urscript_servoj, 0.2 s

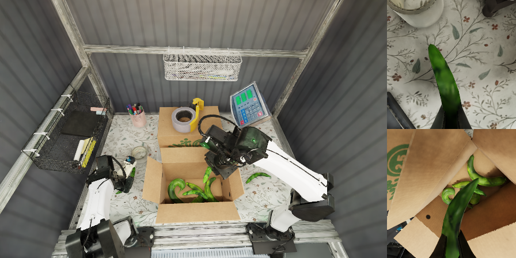R joints 61 94 115 -92 8 111, 177 -31 313, 26 22 -94, -73 -59 -34, 13. L joints 21 63 36 -46 16 40, 219 338 87, 37 -15 -92, -38 -92 0, 13. Camera -120 69 897, 63 -5 -77, -4 -100 3
servoj([1.0560, 1.6412, 2.0057, -1.6027, 0.1331, 1.9362]) # right
rq_move(219) # right
servoj([0.3596, 1.0920, 0.6309, -0.7989, 0.2728, 0.6985]) # left
rq_move(219) # left

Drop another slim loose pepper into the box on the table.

servoj([1.0558, 1.7317, 1.9983, -1.6152, 0.0808, 1.9872]) # right
rq_move(255) # right
rq_move(255) # left
